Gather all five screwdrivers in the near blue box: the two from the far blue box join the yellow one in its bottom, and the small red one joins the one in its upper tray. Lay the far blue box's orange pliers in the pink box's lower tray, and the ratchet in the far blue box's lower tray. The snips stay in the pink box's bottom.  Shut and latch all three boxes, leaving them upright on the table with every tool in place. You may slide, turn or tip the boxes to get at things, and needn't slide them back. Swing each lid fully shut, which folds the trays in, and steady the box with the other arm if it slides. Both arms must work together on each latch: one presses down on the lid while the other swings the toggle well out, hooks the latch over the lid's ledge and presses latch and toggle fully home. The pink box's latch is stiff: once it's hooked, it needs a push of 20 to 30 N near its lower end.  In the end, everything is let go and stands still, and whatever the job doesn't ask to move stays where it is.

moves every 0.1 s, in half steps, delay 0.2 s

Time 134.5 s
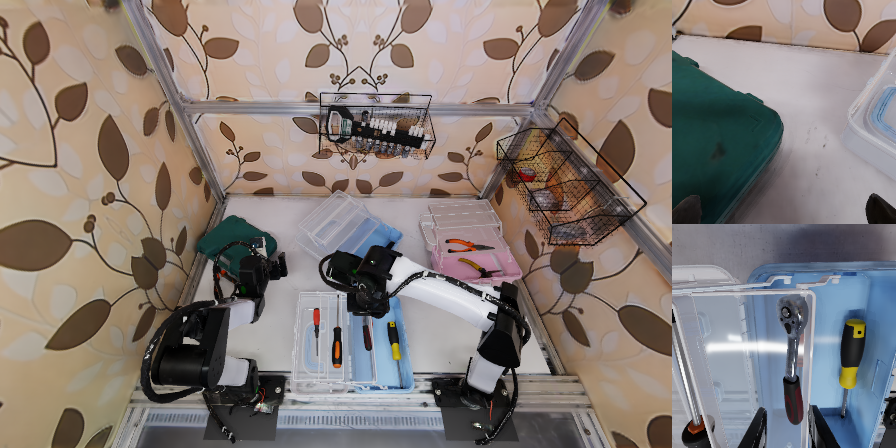C551 R520686319503600506600497498021 L445698374502541591600490502093

R503558509506504492500
R502550506
R499538504
R499528503
R501530502
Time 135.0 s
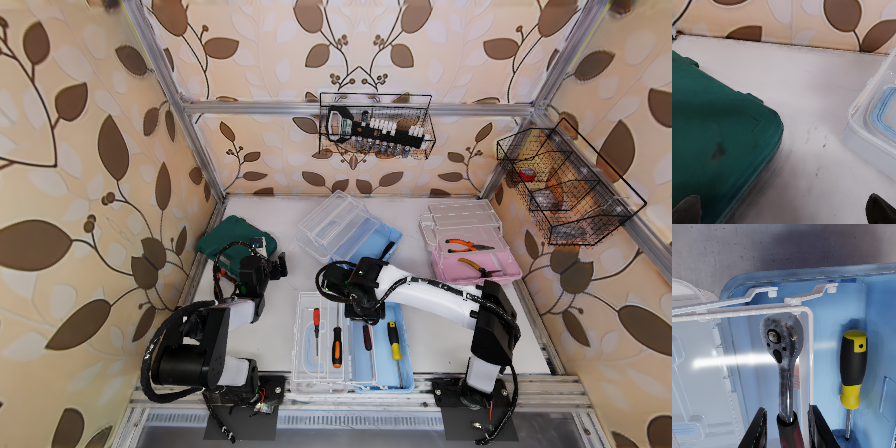C551 R521694320510599510599491494021 L445698374502541591600490502093

R504536501
R506540500498500494500
R507540502498500494500
R505536503
R504536501
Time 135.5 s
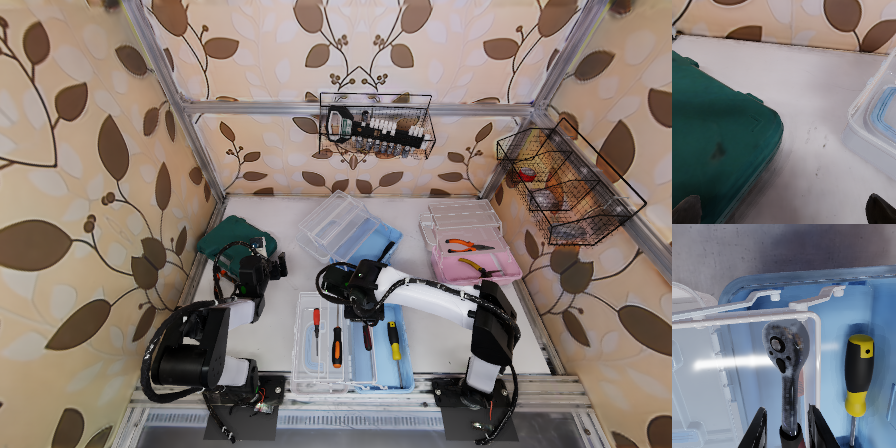C551 R521697320509599510599492494021 L445698374502541591600490502093

R504538501498498494500
R506538500498498494500
R506532500498498494480
R504528501498498494480
R504524501498498494490
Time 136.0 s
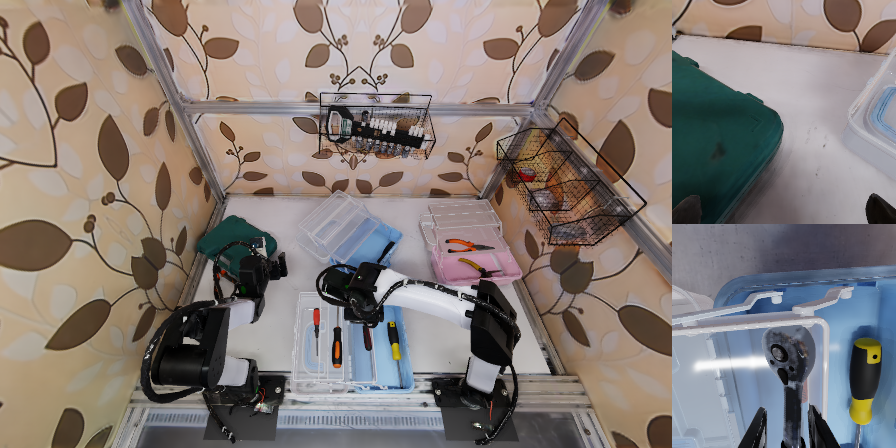C551 R521699320509599510600492494016 L445698374502541591600490502093

R504524501498500494490
R504524501498500494491
R504524499498500494490
R504524499498500494491
R506522498498500494491
R506522498497500492490
R506522498497500492491
R506522498497500492491
R506522500498500494490
R506522500498500494491
R506522498498498494491
R506522498497500492491
R505506490497500492491
R504490480497500492490
R499466479498500494491
R498442475
R494416477499500503491
R496398480499500511491
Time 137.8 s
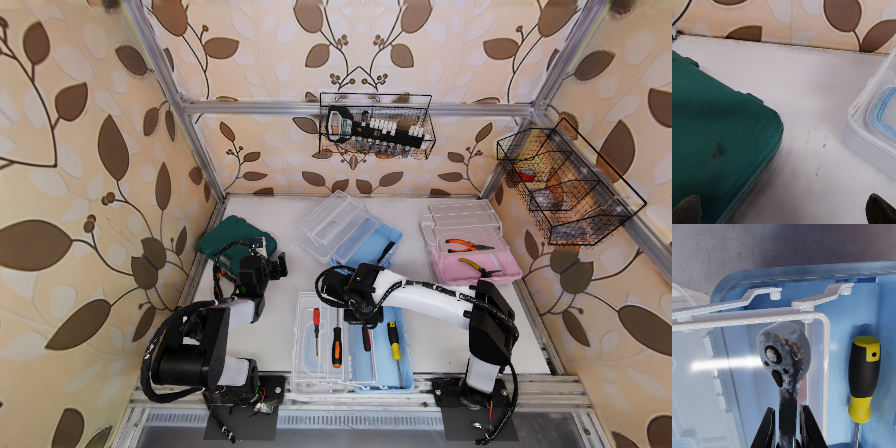C551 R521699319510599510599490495011 L445698374502541591600490502093

R504408505500506519491
R509414527502510525491
R509432552502514527491
R507446573504518526491
R501458580504518526491
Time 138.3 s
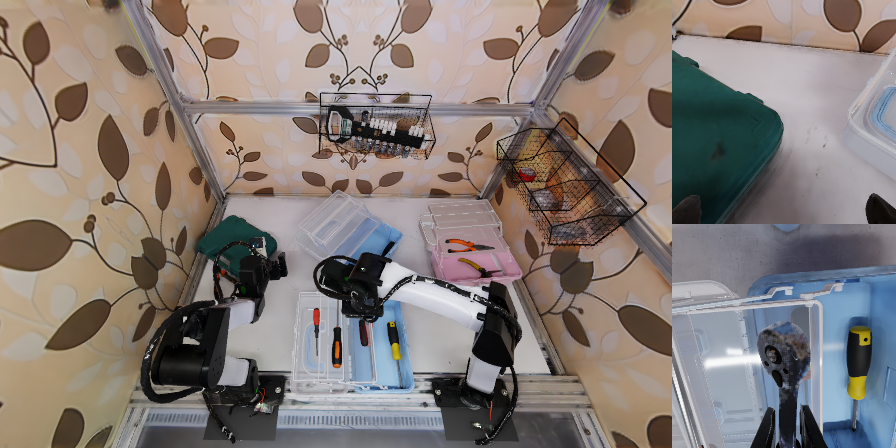C551 R519687321504599512600497492011 L445698374502541591600490502093

R492466553505510522491
R485468558505510522491
R484474566506512523491
R483476582506514523491
R486478566505510522491
